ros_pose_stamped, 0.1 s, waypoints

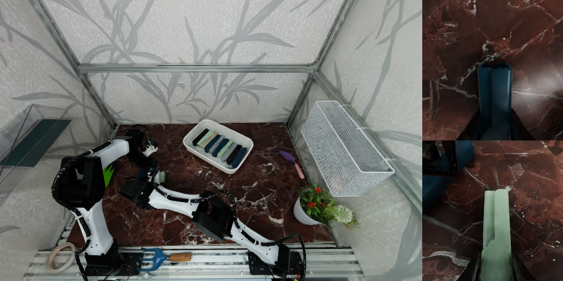R 294 181 36, 63 4 -77, 10 -100 2, 31. L 416 273 22, 14 -8 -99, -44 -90 1, 30. Camera -47 -60 795, 64 0 -77, -1 -100 0
right_pose: {position: {x: 0.2941, y: 0.1811, z: 0.0364}, orientation: {x: -0.940, y: -0.049, z: -0.338, w: 0.006}}
right_gripper: {position: 0.0306}
left_pose: {position: {x: 0.4155, y: 0.2729, z: 0.0222}, orientation: {x: 0.971, y: -0.227, z: 0.076, w: 0.023}}
left_gripper: {position: 0.0296}

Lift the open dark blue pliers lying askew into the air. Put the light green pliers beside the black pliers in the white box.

right_pose: {position: {x: 0.3032, y: 0.1691, z: 0.1284}, orientation: {x: -0.948, y: -0.091, z: -0.305, w: 0.029}}
right_gripper: {position: 0.0245}
left_pose: {position: {x: 0.4155, y: 0.2729, z: 0.0622}, orientation: {x: 0.972, y: -0.223, z: 0.073, w: 0.024}}
left_gripper: {position: 0.0226}
